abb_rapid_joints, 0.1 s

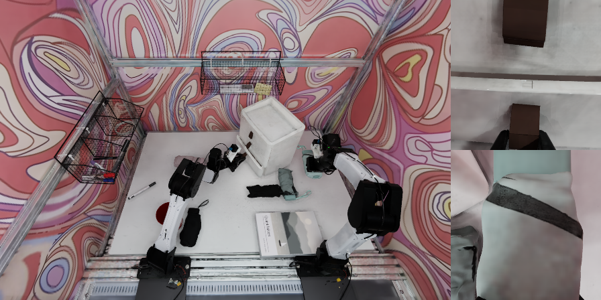R joints -8 97 72 -41 -2 -5, 395 -351 109, 41 -1 -91, -3 -100 0, 48. L joints -24 143 81 50 38 7, 511 -27 42, 47 -87 -17, -88 -48 0, 20. Camera -131 68 882, 64 0 -77, -1 -100 0
T_ROB_R: MoveAbsJ [-7.5,97.1,71.9,-41.2,-2.2,-5.1], vmax, fine, tool0;
T_ROB_R: g_MoveTo 48.1;
T_ROB_L: MoveAbsJ [-23.9,143.4,81.2,49.5,38.0,7.3], vmax, fine, tool0;
T_ROB_L: g_MoveTo 20.1;

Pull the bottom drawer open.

T_ROB_R: g_MoveTo 5.6;
T_ROB_L: MoveAbsJ [-19.9,137.2,71.4,53.4,42.8,9.7], vmax, fine, tool0;
T_ROB_L: g_MoveTo 0.0;
